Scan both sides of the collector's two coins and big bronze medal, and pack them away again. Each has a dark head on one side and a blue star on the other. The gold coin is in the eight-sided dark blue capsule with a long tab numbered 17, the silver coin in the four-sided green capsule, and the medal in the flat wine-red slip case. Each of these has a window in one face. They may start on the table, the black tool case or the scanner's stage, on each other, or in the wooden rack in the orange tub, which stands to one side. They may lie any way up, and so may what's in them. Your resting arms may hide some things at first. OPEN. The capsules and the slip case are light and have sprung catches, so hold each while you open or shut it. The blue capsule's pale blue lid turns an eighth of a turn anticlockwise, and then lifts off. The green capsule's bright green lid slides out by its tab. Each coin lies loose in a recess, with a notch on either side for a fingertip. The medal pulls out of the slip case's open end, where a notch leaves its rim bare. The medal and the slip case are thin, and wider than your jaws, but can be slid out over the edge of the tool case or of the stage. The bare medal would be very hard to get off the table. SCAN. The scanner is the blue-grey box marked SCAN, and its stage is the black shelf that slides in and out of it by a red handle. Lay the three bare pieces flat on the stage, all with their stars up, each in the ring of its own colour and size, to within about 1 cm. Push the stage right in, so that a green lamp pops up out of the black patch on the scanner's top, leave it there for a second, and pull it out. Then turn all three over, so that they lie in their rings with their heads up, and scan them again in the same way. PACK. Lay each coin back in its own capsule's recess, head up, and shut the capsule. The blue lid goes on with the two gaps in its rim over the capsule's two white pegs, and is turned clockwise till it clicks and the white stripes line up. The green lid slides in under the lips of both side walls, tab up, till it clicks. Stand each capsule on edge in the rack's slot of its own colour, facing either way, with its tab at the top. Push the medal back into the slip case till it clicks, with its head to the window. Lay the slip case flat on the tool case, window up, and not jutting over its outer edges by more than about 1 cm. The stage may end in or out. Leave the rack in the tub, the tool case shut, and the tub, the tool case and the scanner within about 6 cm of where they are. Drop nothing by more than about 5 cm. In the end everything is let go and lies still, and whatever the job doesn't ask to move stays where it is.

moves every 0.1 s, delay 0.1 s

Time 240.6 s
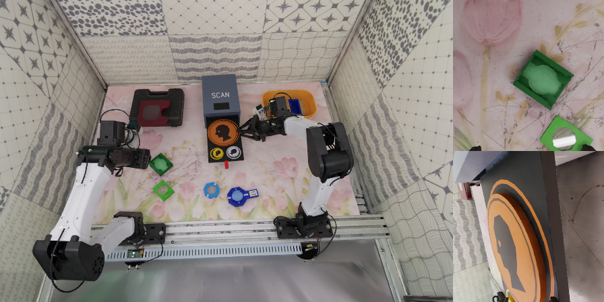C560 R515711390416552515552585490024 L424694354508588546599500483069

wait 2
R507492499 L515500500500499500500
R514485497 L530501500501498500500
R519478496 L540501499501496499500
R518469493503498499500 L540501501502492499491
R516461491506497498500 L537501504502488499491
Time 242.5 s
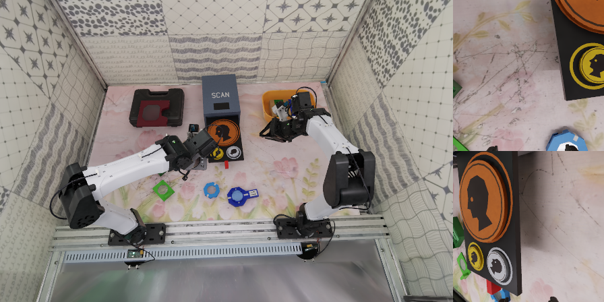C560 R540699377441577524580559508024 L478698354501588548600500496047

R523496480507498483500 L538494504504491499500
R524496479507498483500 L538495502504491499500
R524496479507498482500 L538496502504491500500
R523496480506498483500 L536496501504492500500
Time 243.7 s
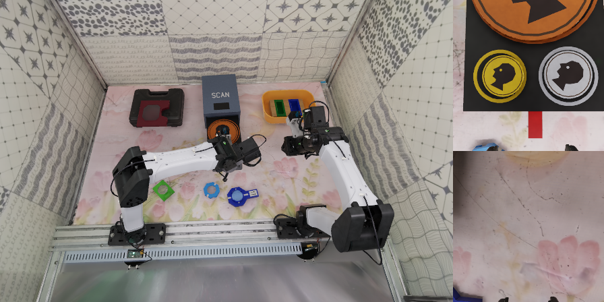C560 R559695362477589540596515523024 L501703356496586551600499508047

R513497491503499491500 L502496501
R512498491503500491500 L501498501
R511497490503500492500
R510496491503500493500
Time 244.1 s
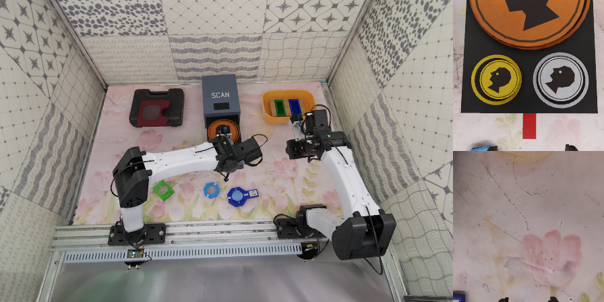C560 R562695360483589542597507523024 L502702357497585553600498509047

R510496492503500493500 L498502499
R509497492503500493500 L499501499
R508498493503500495500
R505498495502500497500
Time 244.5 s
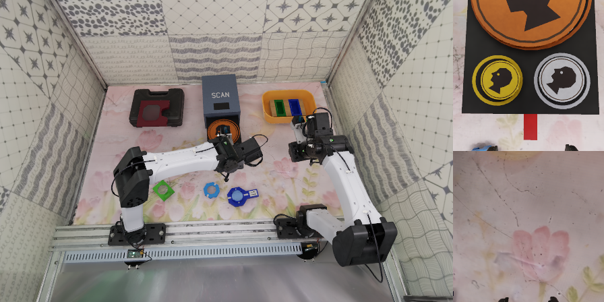C560 R564694358487589544597502524024 L501702356496585553600499509047

R503498497
R502498498
R501498499
R501498499
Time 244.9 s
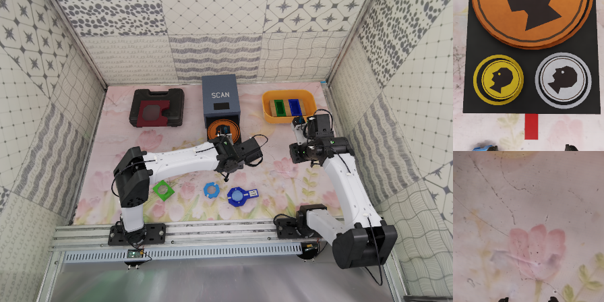C560 R564694358488589545597501525024 L501702356496585553600499509047

R501498499
R500498499
hold
hold
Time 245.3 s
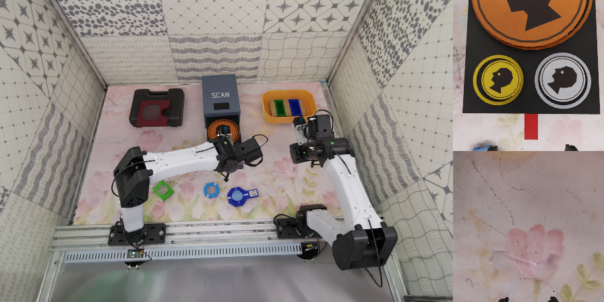C560 R565694358489588545597500525024 L501702356496585553600499509047

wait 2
L495514504499500501500
L491528508499499503500
L491528507499499503500
L493531506
L498529507
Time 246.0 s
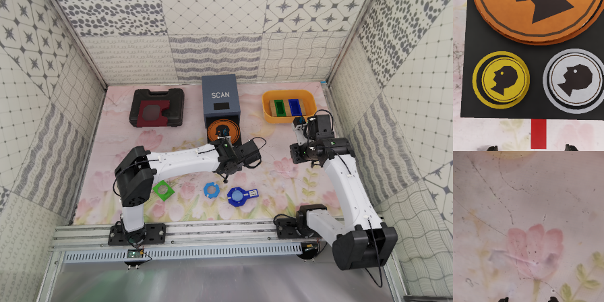C560 R565694358489588545597500524024 L499709357493585551599503510047

L499523505
L499522505
L499521505
L498517504
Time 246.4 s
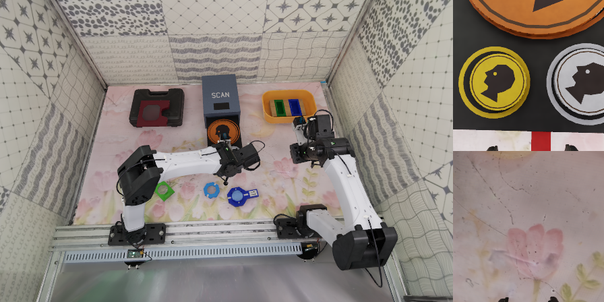C560 R565694358489588545597500524024 L500714358493585552599502510047

L497518504
L497517503
L496517503
L496515502
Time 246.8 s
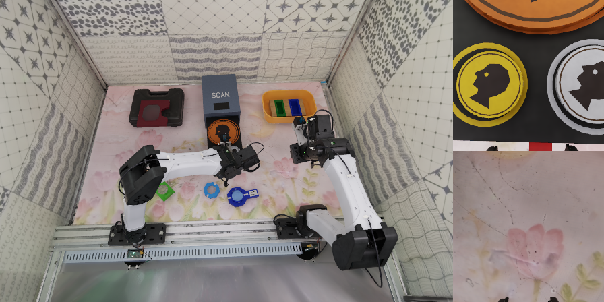C560 R565694358489588545597500524024 L500719358494585552599501510047

L495512502
L496508502
L500504500500501500500
L505500499500501498500
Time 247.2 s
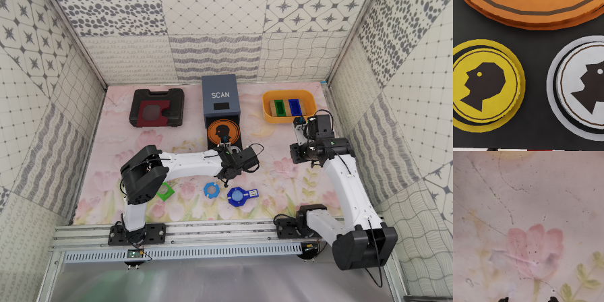C560 R565694358489588545597500524024 L500719358494585552599501510047

L504500499
L503500500
L502500501
L502501501
L502500501
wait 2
L500501499499501500461
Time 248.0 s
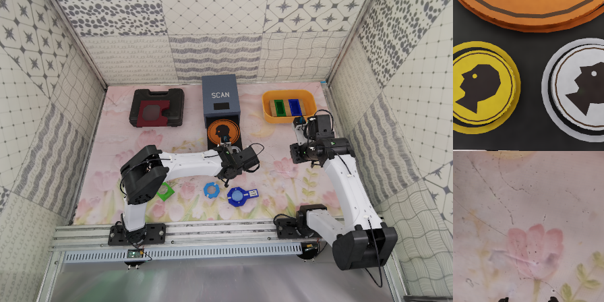C560 R565694358489588545597500524024 L501719359495585553599499510047

L500501499499501500461
L500501499500501500480
L500501499500500500494
L499501499500500500494
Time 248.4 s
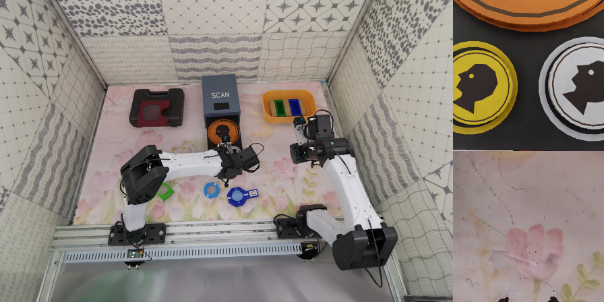C560 R565694358489588545597500524024 L501719359496585553600500509014

L499501500500499500494
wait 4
L499499509
L498498518
L499497531
L498497544
L498497552
L497497552
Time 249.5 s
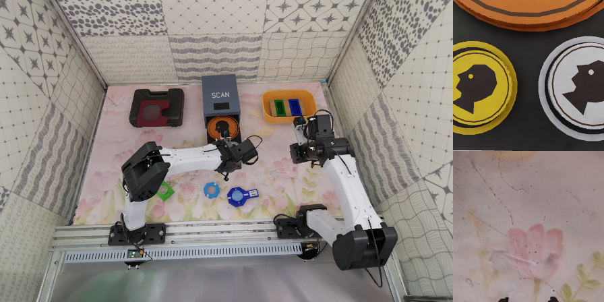C560 R565694358489588545597500524024 L501719368496585552600500509014

L497497550
L497497550
L496498549
L494498548500500501490
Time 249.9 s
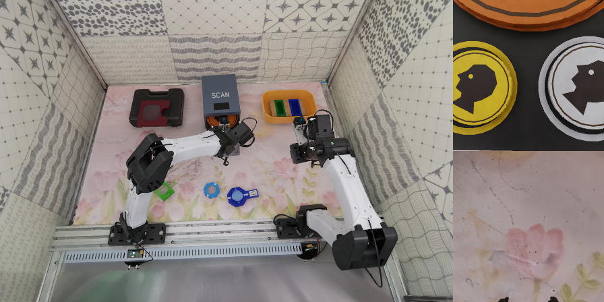C560 R565694358489588545597500524024 L499719384495585552600500509014

L494498548
L494498549
L494498547
L494498542
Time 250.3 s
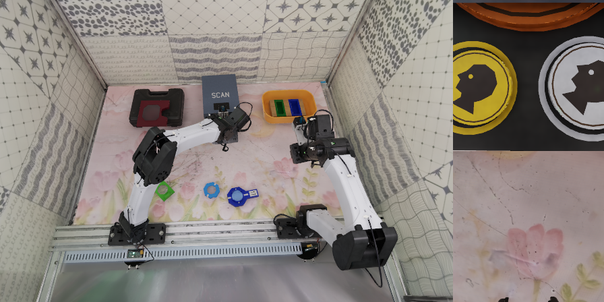C560 R565694358489588545597500524024 L498719398495585552600500509014

L494499534
L495499528
L495499524
L495499519
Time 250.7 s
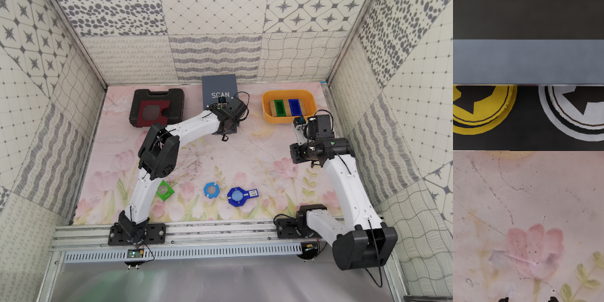C560 R565694358489588545597500524024 L498719405495585552600500509014

L495499516
L495499515
L495499516
L495499516
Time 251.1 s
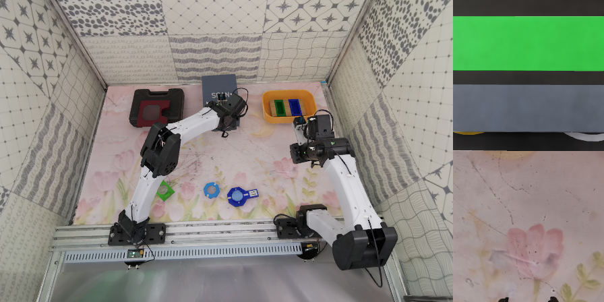C560 R565694358489588545597500524024 L497719409495586552600500509014

L495499513
L495499510
L498500507
L500501505501500500490
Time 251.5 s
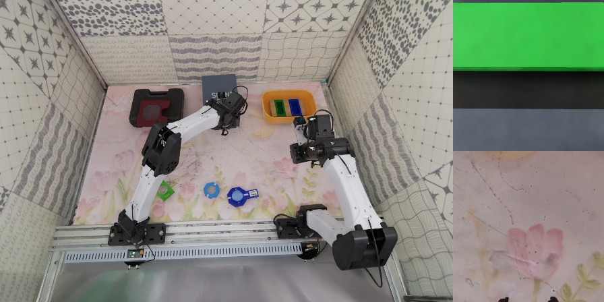C560 R565694358489588545597500524024 L497719410495586551600500509014

L500501506
L500501506
L500501506
L500501506
L500501506
L500501506
L500501505
L500501505
L500501505
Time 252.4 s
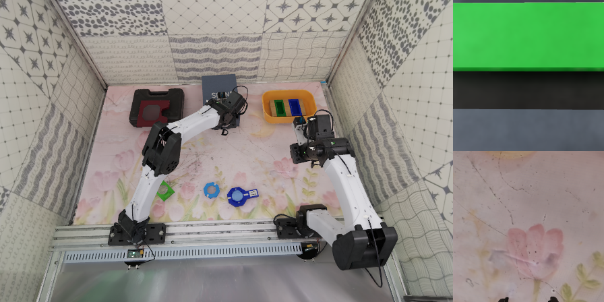C560 R565694358489588545597500524024 L497719410495586551600500509014

L500501505
L500501505
L500501505
L500501505
L500501505
L500501505
L500501505
L500501505
L500501505
L500501505
L502498495502500499490
L504495485503500500490
L504496471503500500490
L501497460
L501497449
L502497445
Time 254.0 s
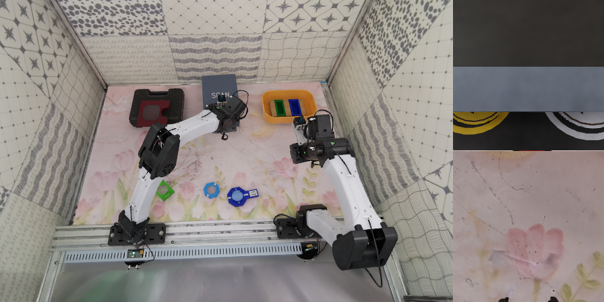C560 R565694358489588545597500524024 L498719401496584554600500508014

L501497444
L501497444
L501498443
L500498442
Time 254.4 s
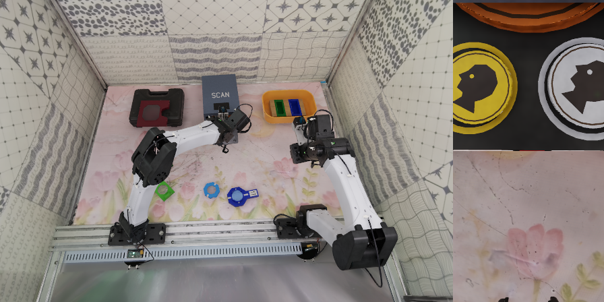C560 R565694358489588545597500524024 L499719388495584555600500509014

L499498441
L498499440
L498498443
L497498449
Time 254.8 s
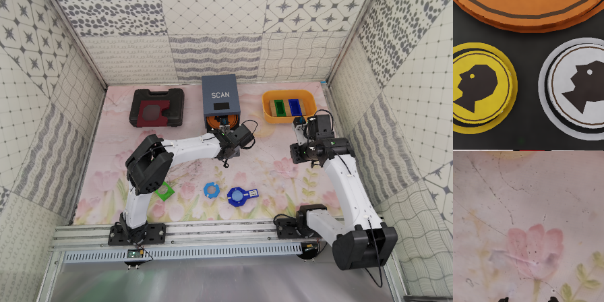C560 R565694358489588545597500524024 L500719373495583555600500509014

L497498458
L496498463
L496498467
L496498472
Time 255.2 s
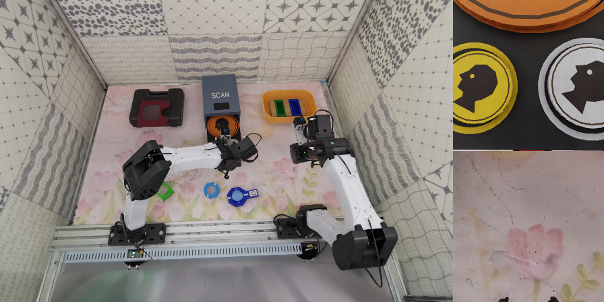C560 R565694358489588545597500524024 L501719366495583555600500509014

L496498474
L495498477498500500490
L495498476
L495498477
